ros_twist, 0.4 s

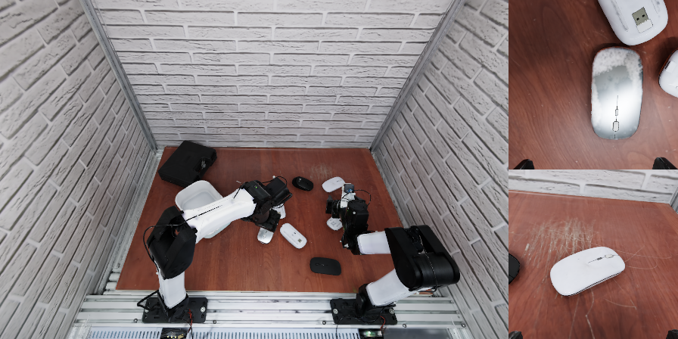R 388 -306 87, 93 -13 -35, -9 -99 13, 92. L 268 29 114, 22 -6 -97, -37 -93 -3, 79. Camera -118 60 881, 63 -1 -77, 0 -100 1

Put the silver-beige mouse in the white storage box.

right_twist: {linear: {x: 0.000, y: 0.000, z: 0.000}, angular: {x: 0.00, y: 0.00, z: 0.00}}
right_gripper: {position: 0.092}
left_twist: {linear: {x: -0.010, y: -0.029, z: -0.002}, angular: {x: 0.00, y: 0.10, z: -0.04}}
left_gripper: {position: 0.078}
